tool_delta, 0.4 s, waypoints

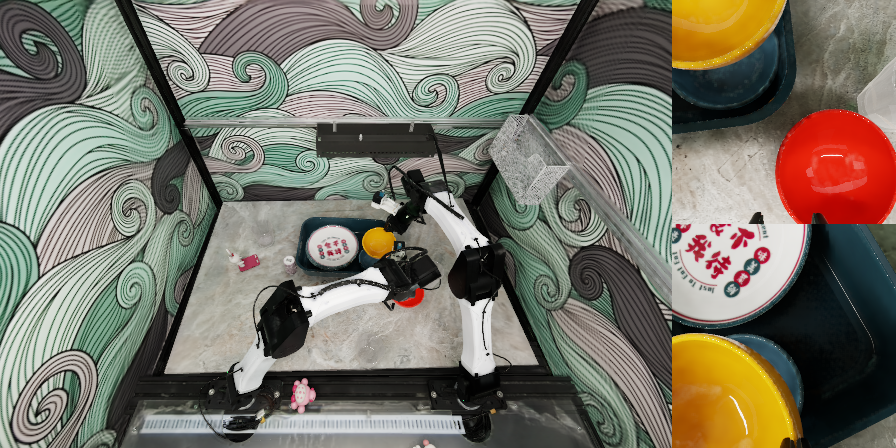R 176 725 592, -43 89 17, 54 10 84, 3. L 176 736 399, 15 82 56, 98 -7 -17, 25. Camera 884, 0 76 65, 100 0 0

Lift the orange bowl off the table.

R498497503501499500497 L498499504501500501501
